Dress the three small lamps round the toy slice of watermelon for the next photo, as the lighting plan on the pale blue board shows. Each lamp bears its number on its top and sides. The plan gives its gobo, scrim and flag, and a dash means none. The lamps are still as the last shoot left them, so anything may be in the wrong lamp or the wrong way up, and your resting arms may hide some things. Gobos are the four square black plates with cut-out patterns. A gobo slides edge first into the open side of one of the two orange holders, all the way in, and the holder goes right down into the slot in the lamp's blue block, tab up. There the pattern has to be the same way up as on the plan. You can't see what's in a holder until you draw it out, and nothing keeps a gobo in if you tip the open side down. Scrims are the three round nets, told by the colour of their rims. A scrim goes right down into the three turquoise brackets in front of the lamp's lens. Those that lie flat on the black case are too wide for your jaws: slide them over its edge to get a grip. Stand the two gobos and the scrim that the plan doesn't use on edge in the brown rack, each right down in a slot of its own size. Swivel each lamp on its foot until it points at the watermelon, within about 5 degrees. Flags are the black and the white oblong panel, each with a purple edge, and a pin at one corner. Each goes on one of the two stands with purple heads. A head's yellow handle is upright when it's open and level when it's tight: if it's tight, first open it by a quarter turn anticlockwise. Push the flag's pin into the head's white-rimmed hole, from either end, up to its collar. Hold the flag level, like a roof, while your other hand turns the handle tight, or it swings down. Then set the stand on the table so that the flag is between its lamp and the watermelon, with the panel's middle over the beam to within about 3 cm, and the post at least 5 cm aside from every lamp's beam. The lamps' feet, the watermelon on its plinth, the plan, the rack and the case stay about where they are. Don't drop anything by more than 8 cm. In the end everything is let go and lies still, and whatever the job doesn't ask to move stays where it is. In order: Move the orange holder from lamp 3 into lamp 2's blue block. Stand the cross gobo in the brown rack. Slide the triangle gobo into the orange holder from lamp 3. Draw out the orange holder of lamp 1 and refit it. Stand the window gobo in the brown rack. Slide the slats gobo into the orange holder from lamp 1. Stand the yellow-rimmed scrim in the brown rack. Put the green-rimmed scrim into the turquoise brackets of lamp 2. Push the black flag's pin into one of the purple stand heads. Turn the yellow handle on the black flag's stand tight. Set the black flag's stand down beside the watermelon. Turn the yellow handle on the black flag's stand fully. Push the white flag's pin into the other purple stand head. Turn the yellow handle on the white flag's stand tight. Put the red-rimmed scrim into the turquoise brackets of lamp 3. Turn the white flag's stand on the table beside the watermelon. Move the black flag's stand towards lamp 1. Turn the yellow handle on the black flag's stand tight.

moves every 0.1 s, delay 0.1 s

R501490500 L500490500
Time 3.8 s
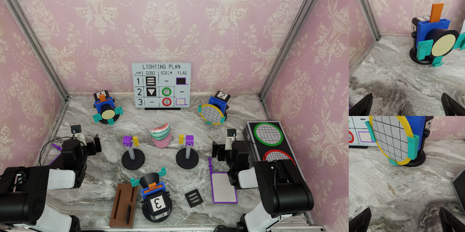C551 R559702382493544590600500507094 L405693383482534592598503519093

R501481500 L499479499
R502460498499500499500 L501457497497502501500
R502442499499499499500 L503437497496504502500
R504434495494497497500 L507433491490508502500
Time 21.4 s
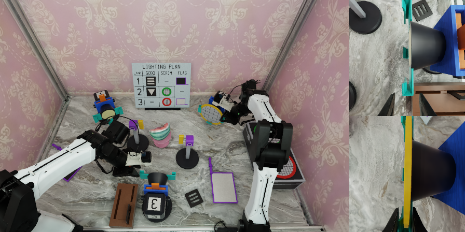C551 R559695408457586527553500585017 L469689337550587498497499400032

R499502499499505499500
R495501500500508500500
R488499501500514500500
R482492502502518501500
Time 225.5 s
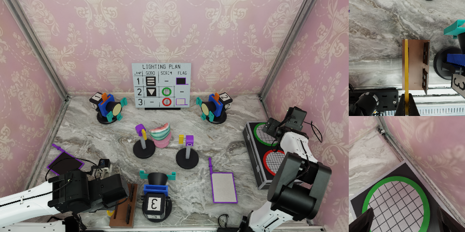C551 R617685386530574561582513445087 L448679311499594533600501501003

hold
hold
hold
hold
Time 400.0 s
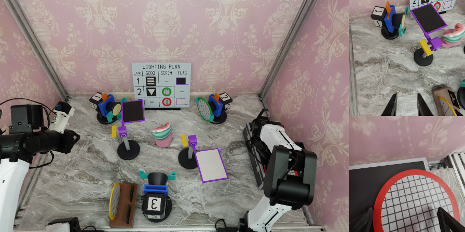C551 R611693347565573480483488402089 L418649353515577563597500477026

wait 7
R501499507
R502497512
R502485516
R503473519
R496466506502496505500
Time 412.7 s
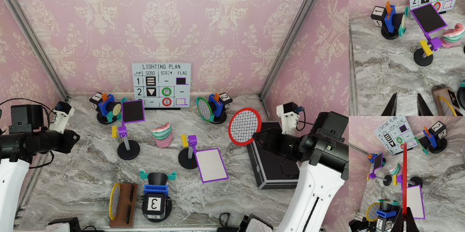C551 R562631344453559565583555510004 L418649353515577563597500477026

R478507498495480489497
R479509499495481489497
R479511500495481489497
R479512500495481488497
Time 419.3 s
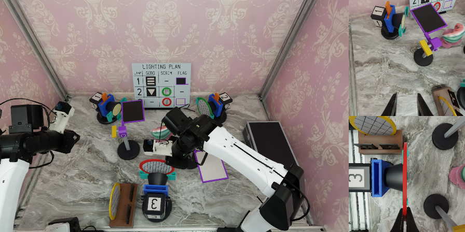C551 R496667337461592502504499600004 L418649353515577562597500477026

hold
R501502500
R502503500499501500497
R502503500
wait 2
R501499502
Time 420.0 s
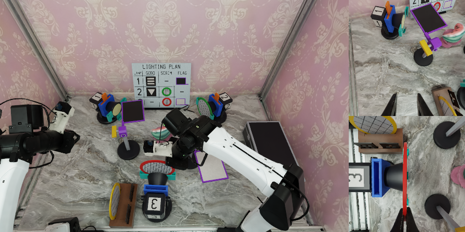C551 R496668336461592502504500600004 L418649353515577562597500477026

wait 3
R500503500
R500506500
R500506500
R499506501
R499506501
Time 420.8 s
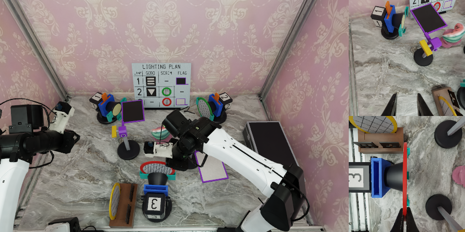C551 R496670336461592501504500600004 L418649353515577562597500477026

R499506501
R499507501
R499507501
R499505501
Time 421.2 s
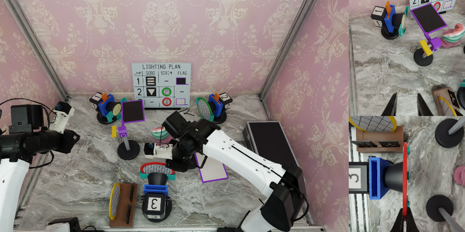C551 R496672336461592501504500600004 L418649353515577562597500477026

R499502501
hold
hold
hold
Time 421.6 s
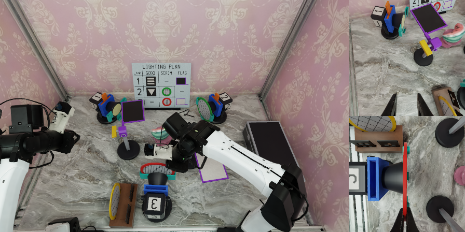C551 R496673336461592502504500600004 L418649353515577562597500477026

hold
R500509500
R499517499500499500497
R499518499
R498515500
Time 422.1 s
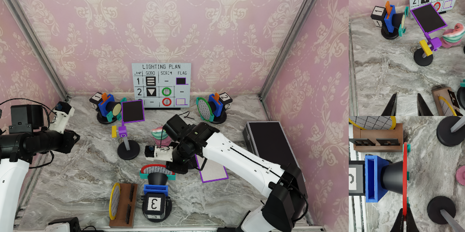C551 R497676336461592501504500600004 L418649353515577562597500477026

R498513500
R499513500
R499511501
R499509500
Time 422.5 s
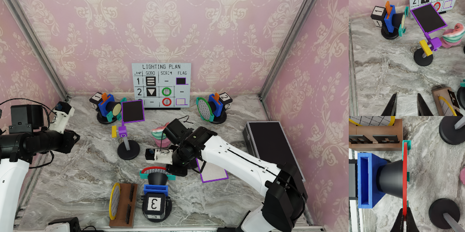C551 R496681336461592501504500600004 L418649353515577562597500477026

R499509500
R499509500
R499509500
R499506500
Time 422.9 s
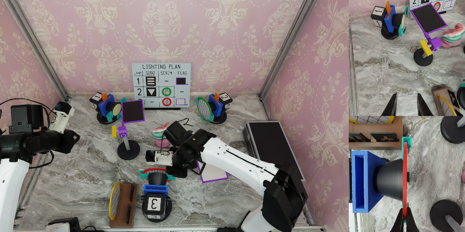C551 R496683336461592502504500600004 L418649353515577562597500477026

R499503500
hold
hold
R500501500500500499516
R500501500500500499516
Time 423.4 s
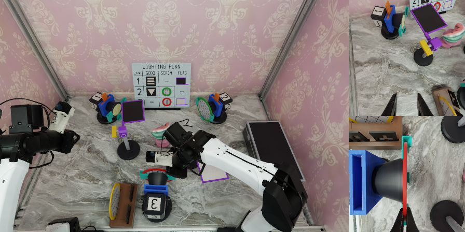C551 R496684336460592502504500600005 L418649353515577562597500477026

R500501500500500499513
hold
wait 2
R503492501
R506482501
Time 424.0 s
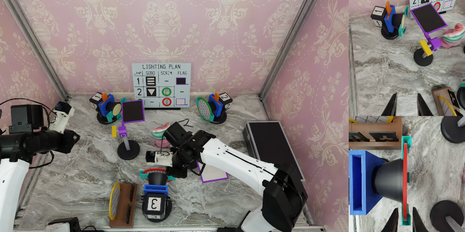C551 R496684336460592502504500600019 L418650353515577562597500477026

R514472508499498497500
R521467516498495494500
R528472524497492494511
R533484525495488493511
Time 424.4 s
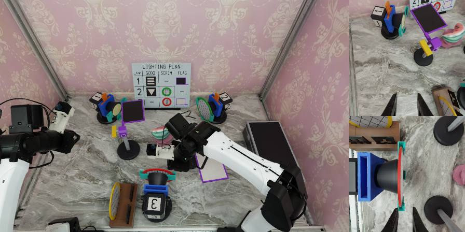C551 R498674340461592503504498600021 L418650353515577562597500477026

R535493522493486492506
R533493521494484496512
R531490521495484501512
R531490521496484504507
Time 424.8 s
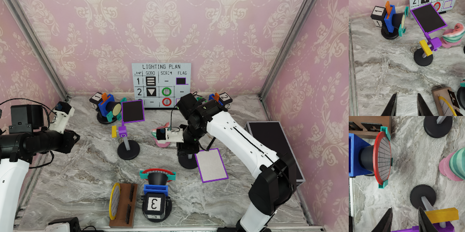C551 R508669352464593499496500600038 L418650353515577562597500477026

R531493521497485506513
R528496518497486507513
R524499513497487507507
R519500509497489507500
